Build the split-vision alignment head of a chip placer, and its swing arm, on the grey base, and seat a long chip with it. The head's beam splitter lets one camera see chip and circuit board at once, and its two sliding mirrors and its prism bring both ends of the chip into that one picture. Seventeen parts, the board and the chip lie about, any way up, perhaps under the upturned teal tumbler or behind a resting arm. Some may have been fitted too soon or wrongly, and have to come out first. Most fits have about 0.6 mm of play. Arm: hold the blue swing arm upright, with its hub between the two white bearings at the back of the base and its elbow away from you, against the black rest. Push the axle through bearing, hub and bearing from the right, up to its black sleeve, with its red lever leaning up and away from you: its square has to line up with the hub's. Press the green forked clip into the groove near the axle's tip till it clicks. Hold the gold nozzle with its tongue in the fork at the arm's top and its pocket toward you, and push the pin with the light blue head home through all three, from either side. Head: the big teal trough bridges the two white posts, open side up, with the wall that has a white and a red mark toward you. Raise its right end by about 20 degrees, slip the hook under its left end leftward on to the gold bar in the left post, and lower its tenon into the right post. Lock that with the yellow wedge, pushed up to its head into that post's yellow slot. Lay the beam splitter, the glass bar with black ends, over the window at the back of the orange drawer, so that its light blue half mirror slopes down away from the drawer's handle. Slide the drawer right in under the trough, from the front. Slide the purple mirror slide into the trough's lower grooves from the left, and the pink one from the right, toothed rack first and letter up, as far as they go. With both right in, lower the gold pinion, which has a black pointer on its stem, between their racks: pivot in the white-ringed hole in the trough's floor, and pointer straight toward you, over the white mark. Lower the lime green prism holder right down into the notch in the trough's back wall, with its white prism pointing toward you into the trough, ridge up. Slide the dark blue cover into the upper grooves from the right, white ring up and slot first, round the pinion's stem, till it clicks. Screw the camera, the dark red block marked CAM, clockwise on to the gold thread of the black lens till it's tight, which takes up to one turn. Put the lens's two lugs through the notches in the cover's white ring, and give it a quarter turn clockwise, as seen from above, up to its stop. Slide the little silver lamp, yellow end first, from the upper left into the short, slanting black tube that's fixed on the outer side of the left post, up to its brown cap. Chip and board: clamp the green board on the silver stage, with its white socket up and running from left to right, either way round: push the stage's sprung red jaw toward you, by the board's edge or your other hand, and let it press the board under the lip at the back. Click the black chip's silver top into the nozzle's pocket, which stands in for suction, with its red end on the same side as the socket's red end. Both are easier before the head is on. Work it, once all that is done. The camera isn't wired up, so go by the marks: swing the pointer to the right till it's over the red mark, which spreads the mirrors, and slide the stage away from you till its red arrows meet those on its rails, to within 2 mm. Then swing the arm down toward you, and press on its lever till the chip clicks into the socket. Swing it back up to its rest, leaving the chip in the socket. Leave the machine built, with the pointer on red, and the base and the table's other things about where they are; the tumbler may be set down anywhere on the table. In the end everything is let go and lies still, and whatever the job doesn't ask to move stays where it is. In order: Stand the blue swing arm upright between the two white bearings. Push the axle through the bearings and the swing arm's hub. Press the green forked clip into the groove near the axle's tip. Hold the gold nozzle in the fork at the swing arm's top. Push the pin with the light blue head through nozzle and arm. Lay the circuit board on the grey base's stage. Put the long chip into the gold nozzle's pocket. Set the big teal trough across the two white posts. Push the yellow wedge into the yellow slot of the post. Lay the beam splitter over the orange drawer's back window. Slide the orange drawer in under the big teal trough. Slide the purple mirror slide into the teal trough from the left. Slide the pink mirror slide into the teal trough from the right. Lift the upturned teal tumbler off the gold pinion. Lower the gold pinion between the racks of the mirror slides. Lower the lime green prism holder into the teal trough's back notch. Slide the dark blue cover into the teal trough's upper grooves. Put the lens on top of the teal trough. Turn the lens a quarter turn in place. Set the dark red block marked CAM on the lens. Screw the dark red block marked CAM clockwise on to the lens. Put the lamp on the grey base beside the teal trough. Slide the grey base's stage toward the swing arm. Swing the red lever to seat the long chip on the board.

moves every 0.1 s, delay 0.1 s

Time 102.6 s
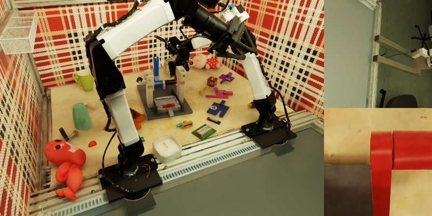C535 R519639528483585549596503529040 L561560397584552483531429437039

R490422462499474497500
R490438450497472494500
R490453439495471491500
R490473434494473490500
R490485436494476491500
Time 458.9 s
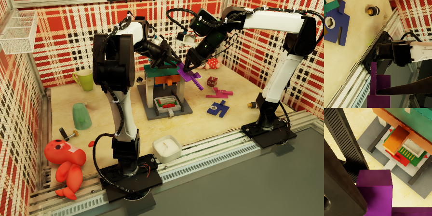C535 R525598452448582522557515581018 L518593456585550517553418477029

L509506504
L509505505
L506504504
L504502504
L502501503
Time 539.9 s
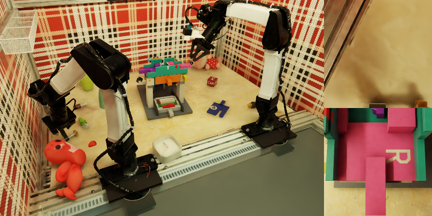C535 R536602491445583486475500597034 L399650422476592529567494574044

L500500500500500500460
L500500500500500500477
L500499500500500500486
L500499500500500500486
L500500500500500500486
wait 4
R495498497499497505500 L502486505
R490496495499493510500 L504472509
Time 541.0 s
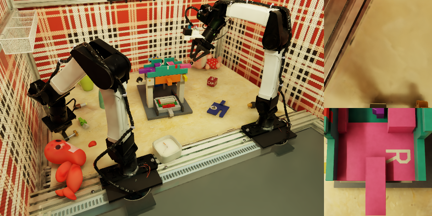C535 R536602491445582486474499597034 L399650422476593529567495574015

R485494492498490515500 L512461515502505506490
R483492490498488518500 L517453518505510512490
R487491492499491515500 L515462512505508512490
R486489492499490516500 L521472509505510512490
R485486491500489517500 L528482509504513512490
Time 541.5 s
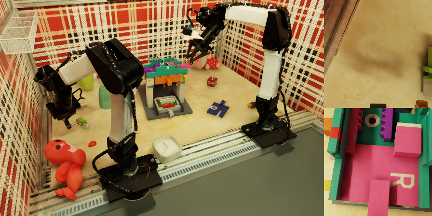C535 R532602489437575479466497594034 L404638427469588535573498568015

R489488492499491514500 L534481511505517516490
R494491494499494510500 L532472515508519520490
R497494496499496506500 L528467516509518523490
R499496497499497504500 L527467517509518523490
R500497497499498503500 L528469516509518522490
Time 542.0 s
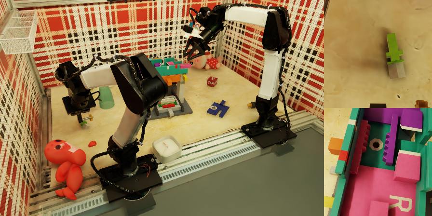C535 R528599488430567475460493591034 L420631431463578550586509550015

R500498497499499503500 L528469515509518522490
R500498498 L528469514509517522490
R501498498 L529469514509517523490
R501496499 L528469514509517523490
R501497499 L528469513509516523490
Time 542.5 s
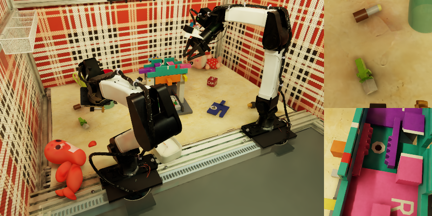C535 R528599487429565473459493591034 L435622436461563567592526529015

L527468513510516522490
L527467513510515522490
L527466513511515522490
L528466513511515523490
L527465512512514523490
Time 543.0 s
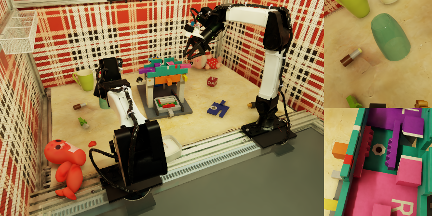C535 R528598487429565474459492591034 L448613441467548581589544511015

L527463512513513523490
L526462512513513522490
L526462512514513522490
L526461512514513522490
L527460512515513521490
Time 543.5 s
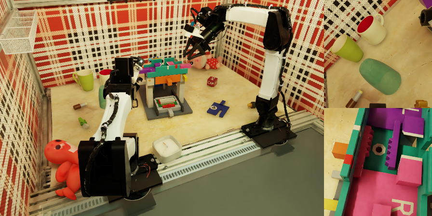C535 R528598487429565474459492591034 L464604445480531593575566494015

L529458512515513521490
L529458512515513520490
L530459513515514520490
L530457513516514520490
L531454514517515519490
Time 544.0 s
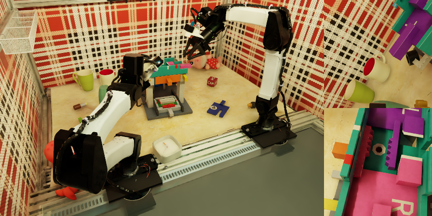C535 R528598487429565474459492591034 L478597450496520598554583485015

L533452515518516519490
L534449516518517518490
L536446517519519517490
L536445520520520517490
L536447521520521516490
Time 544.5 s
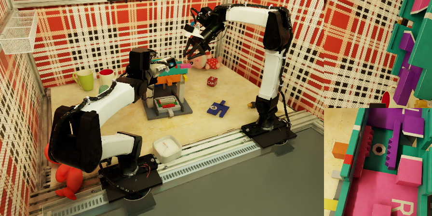C535 R528598487429565474459492591034 L490592457513513598529594483015

L537450523519521517490
L536451524520522517490
L535457525520522516490
L539461531522524515490
L534473527521520510484
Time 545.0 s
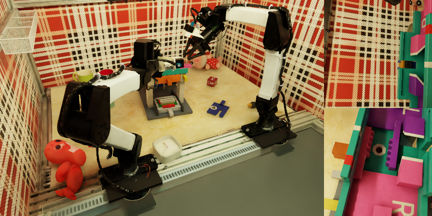C535 R528598487429565474459492591034 L501589464531514594506598483018

L525482520520514505482
L513485511518507502482
L505492504514503501483
L502495499510502500484
L502499499508502499484
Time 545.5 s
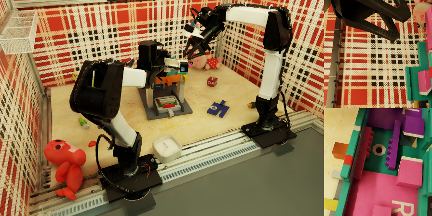C535 R528598487429565474459492591034 L509591472543506590497600494017

L501501499506502499490
L501504498504502499490
L501505498
L501507498
L501510498
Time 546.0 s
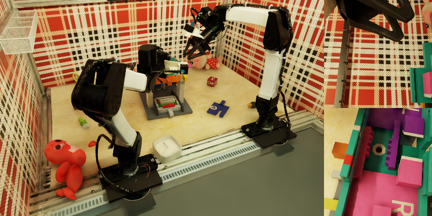C535 R528598487429565474459492591034 L509592472544501590498600500017

L501511498
L502511498
L502511499
L501511499497501501490
L501511499497501501490
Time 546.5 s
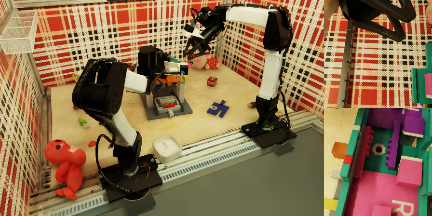C535 R528599487429565474459492591034 L509592472544498590499600503017

L501511499497501501490
L501511499497501501490
L501511499497501501490
L501511499496501501490
L501511499496501501490
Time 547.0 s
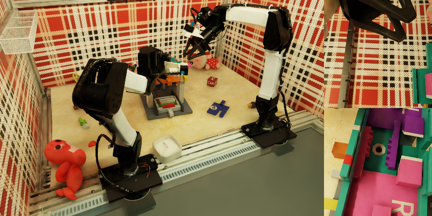C535 R528599487429565474459492591034 L509592472544497590499600504017

L501511499496501501490
L501510499496501501490
L501510499496501501490
L501510499496501501490
L501509499497501501490
L501508499497501500490
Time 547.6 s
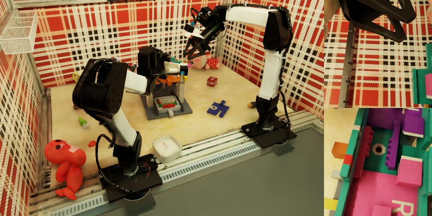C535 R528599487429565474459492591034 L509592471544497590499600504017

L501508499497500500490
L501508500497500500490
L501508500496500500490
L500508500497500500490
L500508500497500500490
L500508500497500500490
L500508500497500500490
L500508501497500500490
L500503500497500500490
L500497499497500500490
L498495498497500500490
L495493498497499500490
L495490497
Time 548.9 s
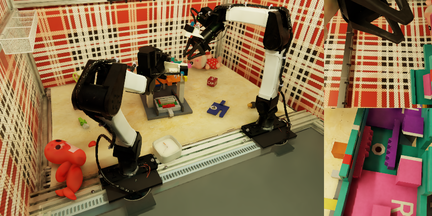C535 R528599487429565474459492591034 L509592471545499589498600502017

L494487497
L495483498
L495481499
L496479500502498498490
L496477500503498498490
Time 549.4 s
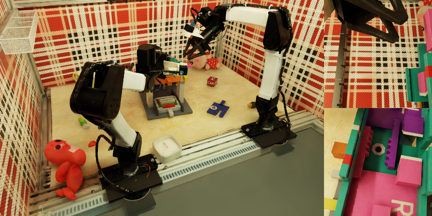C535 R528599487429565474459492591034 L509592470546504589496600497017

L496476500504498498490
L496477499505498498490
L496476499506498497490
L496477499506498497490
L496476499506498497490
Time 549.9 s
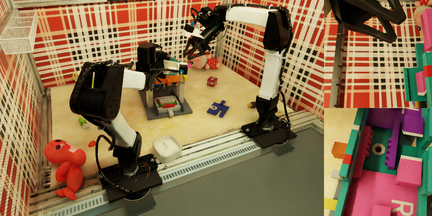C535 R528599487429565474459492591034 L509592470546506589495600496017

L496476499506498497490
L496476499506498497490
L496476499506498497490
L496476499506498497490
L496477499506498497490
L496476499506498497490
L496476499506498497490
L496476499506498497490
L500500500500500500490
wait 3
R497499499493501500500
R495498499486502499500
R493496498479503499500
R492493498475504500500
R493491496473505501500
R493488494472505501500
R492487493471505502500
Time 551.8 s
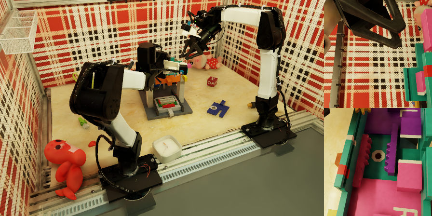C535 R526599488428559463464515592034 L509592470546506589495600496017

R492487494471505502500
R492487495471505501500
R492487496471505501500
R491486496471505501500
R492486496470506502500
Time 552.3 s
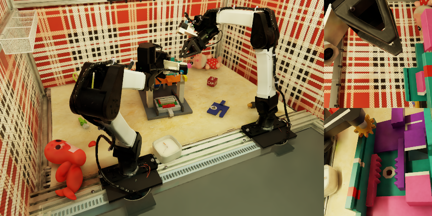C535 R523598487426547452469540586034 L509592470546506589495600496017

R494487497478504502500
R496489499485503502500
R497493500490501502500
R498496501493501501500
R498497502494501501500
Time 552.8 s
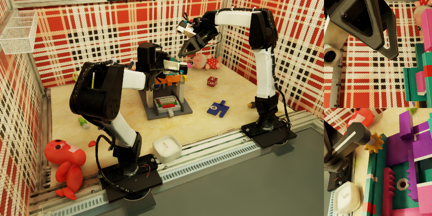C535 R522595486424537447472555579034 L509592470546506589495600496017

R499497501495501501500
R499497501496500501500
R499497501
R500498500
R500498500
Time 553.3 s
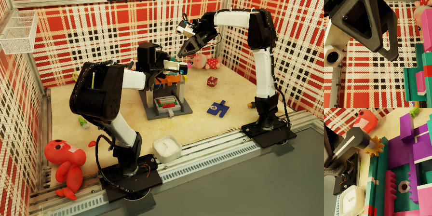C535 R521595486423534446473559576034 L509592470546506589495600496017

R501498499
hold
hold
hold
L500498500
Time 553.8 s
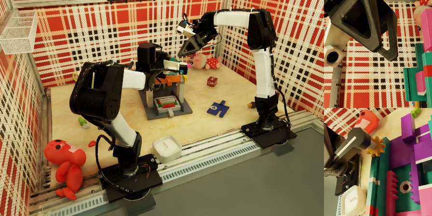C535 R521595486423534446472559576034 L509592470546506589495600496017

L500496500
L500494500
L500492500
L500490500
L499488500
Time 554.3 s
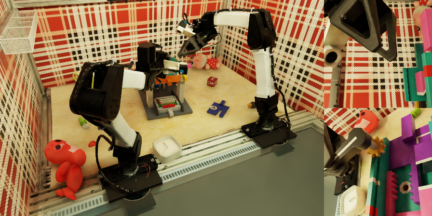C535 R521595486423534446472559576034 L509592470546507589495600495017

L499485500
L499483500
L500483499
L500483499503500499490
L499483499504500499490
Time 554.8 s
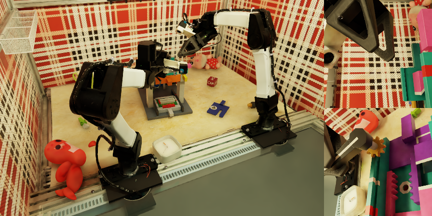C535 R521595486423534446472559576034 L509592470546510588494600492017

L499483499504500499490
L499483499505500498490
L499483499505500498490
L500483499505500498490
L500483499505500499490
L500483499505500498490
L499483499504500498490
L499483499505500498490
L500483499505500499490
L500483499505500498490
L500483499505500498490
L499483499505500499490
L499483499505500499490
L499483499505500498490
L500483499505500498490
L500483499505500498490
L500483499505500498490
L499483499505500498490
L499483499505500498490
L500483499505500498490
L500483500505500498490
L500484500506500498490
L500484500506500498490
L500485501507500498490
L500486501506500498490
L500486501506500498490
L500486501506500498490
L500487501506500498490
L500487501506500499490
L500487501506500499490
